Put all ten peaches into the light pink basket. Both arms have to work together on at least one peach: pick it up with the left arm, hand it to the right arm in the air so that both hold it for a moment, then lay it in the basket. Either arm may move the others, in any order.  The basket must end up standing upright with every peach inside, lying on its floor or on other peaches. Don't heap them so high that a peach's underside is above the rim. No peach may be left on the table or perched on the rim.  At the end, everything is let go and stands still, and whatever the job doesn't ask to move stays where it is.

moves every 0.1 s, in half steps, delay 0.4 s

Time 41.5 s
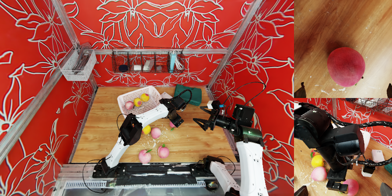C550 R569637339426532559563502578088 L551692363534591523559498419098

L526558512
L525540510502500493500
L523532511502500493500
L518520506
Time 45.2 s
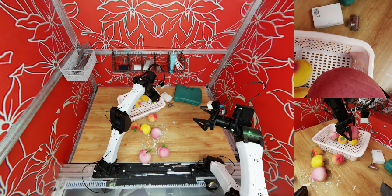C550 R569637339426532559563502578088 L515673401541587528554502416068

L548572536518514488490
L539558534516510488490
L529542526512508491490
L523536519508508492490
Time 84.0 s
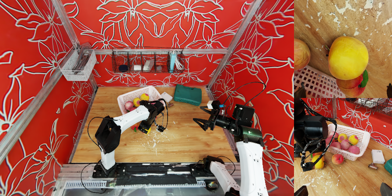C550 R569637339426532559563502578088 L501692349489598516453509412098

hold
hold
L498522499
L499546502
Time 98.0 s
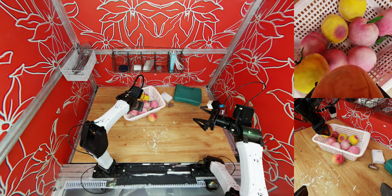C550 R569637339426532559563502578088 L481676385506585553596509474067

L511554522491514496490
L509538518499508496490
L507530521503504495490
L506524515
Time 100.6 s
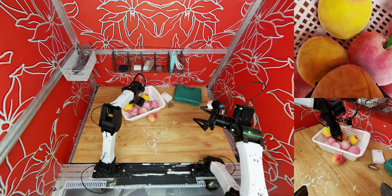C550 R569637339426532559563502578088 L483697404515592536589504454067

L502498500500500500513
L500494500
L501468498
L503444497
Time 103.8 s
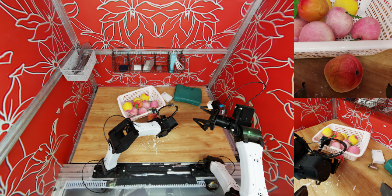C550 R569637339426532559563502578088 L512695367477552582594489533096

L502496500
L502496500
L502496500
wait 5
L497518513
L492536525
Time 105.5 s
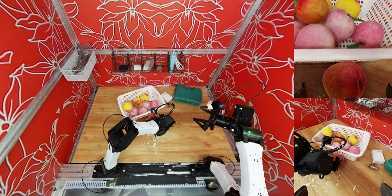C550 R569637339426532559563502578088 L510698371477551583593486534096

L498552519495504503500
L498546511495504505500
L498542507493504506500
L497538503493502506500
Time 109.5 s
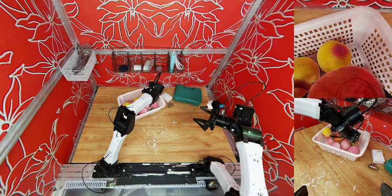C550 R569637339426532559563502578088 L504688414485572568599508513072

L513504528509502494490
L507504521507500494490
L504502516505500497490
L503500514
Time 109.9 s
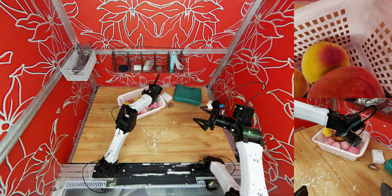C550 R569637339426532559563502578088 L504697419488573568599508509072

L503500512
L501502512
L500500510
L500500508
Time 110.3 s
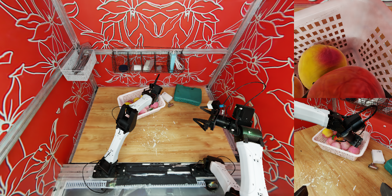C550 R569637339426532559563502578088 L505697421489571569599507508072

L499500506
L499500504
hold
hold
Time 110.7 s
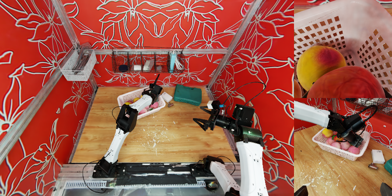C550 R569637339426532559563502578088 L506698421490571570599506508072

hold
hold
L498500499500500500514
L498500499500500500514
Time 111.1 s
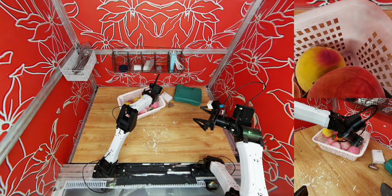C550 R569637339426532559563502578088 L506697422490570570600505508072

L498500499500500500512
L503498495
L510476481
L513452468
L506414441
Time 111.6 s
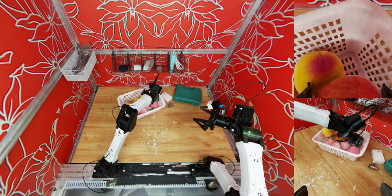C550 R569637339426532559563502578088 L505697423490570570599505509084

L502374415
L496342398
L489328396509496496500
L482360408507494496500
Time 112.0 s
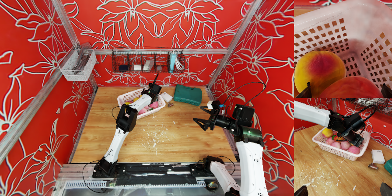C550 R569637339426532559563502578088 L504698422489571569599506509085

L478400419504494499500
L480448443
L485472463499494502500
L490476478
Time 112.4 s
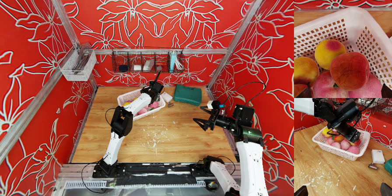C550 R569637339426532559563502578088 L505679409492571570600505506085

L491474482
L494470485
L497470486506496499500
L497470486
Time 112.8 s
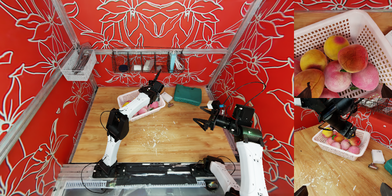C550 R569637339426532559563502578088 L504673402491572569600506507085

L498472490
L497482495
L496494501
L498506500
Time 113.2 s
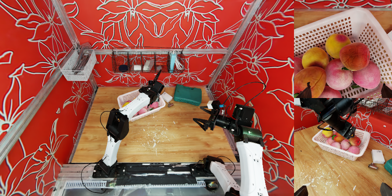C550 R569637339426532559563502578088 L503673401489572569599507508085

L500508502
L500508502
L500504502
L500504502
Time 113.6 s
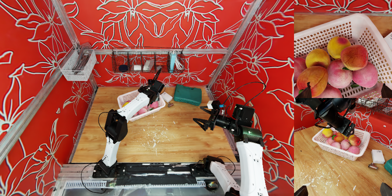C550 R569637339426532559563502578088 L503669400490570571599505509085

L502504501
L502504501
L502504501
L500504502
L500504502
L502504501
L502504501
L502504501
hold
L502504501
L502504501
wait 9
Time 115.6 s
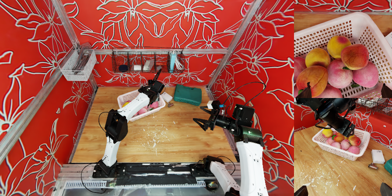C550 R569637339426532559563502578088 L503669400489570570599506509085

done
